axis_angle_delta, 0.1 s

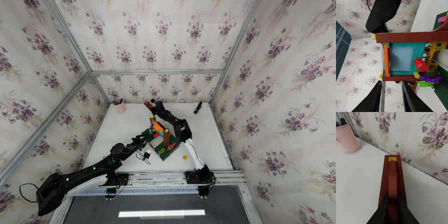R 599 68 82, 69 55 -47, 62 -79 -1, 14. L 211 58 234, 66 -75 1, 3 1 -100, 35. Camera -128 -71 883, 65 -1 -76, -2 -100 0

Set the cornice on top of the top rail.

right position: 0.0 0.1 -0.4; rotation: -0.30 0.80 0.51 0.5; gripper: 0.0
left rotation: -0.66 -0.10 -0.75 0.1; gripper: 3.6
